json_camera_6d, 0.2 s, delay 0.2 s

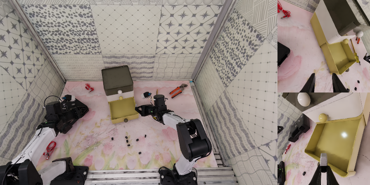R -10 110 898, -82 -2 58, 58 -2 81, 11. L -338 104 843, 47 -25 85, 83 -21 -52, 31. Camera 908, 1 -61 -79
{"right": {"position": [-0.010, 0.110, 0.898], "rotation": [0.005, -0.999, -0.032, 0.579, -0.023, 0.815], "gripper": 0.011}, "left": {"position": [-0.338, 0.104, 0.843], "rotation": [-0.308, -0.945, -0.107, 0.828, -0.211, -0.519], "gripper": 0.031}}

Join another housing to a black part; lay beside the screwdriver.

{"right": {"position": [0.046, 0.152, 0.916], "rotation": [0.105, -0.904, 0.415, 0.894, 0.268, 0.359], "gripper": 0.000}, "left": {"position": [-0.444, 0.147, 0.845], "rotation": [-0.636, -0.737, 0.230, 0.762, -0.647, 0.035], "gripper": 0.032}}
